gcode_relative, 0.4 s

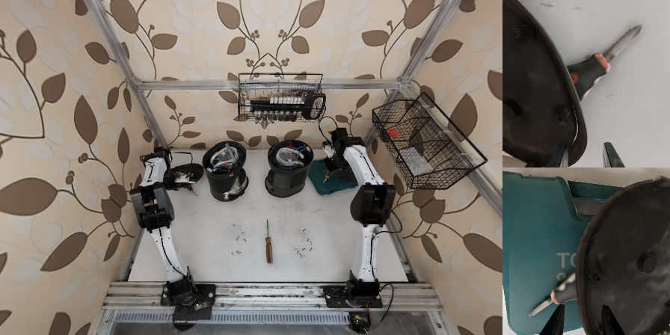R 511 -320 115, 26 -14 -96, 26 -94 21, 29. L 451 439 57, 15 -1 -99, -98 -12 -15, 29. Camera -97 55 909, 61 2 -79, 1 -100 -2

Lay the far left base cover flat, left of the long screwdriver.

T1 G91 G1 X-2.4 Y0.4 Z-12.4 A-0.5 B1.6 C2.3 S28.3
T2 G91 G1 X0.7 Y-0.5 Z-19.8 A-0.4 B-0.3 C1.1 S27.7
